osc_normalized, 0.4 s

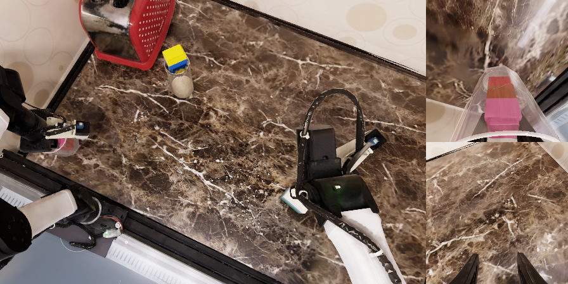R 355 -206 154, 60 -35 -72, -50 -87 1, 44. L 126 459 72, -5 7 -100, -88 -48 1, 31. Camera 130 -3 771, 23 11 -97, 41 -91 -1

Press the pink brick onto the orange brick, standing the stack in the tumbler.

[0.000, 0.000, 0.000, 0.000, 0.000, 0.000, 0.05, 0.001, 0.001, 0.003, 0.000, 0.000, 0.000, 1.00]
